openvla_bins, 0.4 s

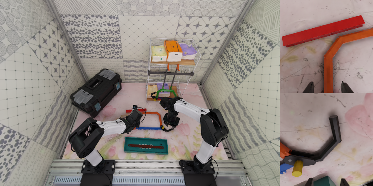R 218 240 865, 8 75 66, 86 28 -42, 37. L -42 200 916, 9 0 100, 98 16 -9, 38. Camera 894, 1 -63 -78

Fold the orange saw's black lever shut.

134 128 128 141 161 176 104 128 126 128 129 128 126 106
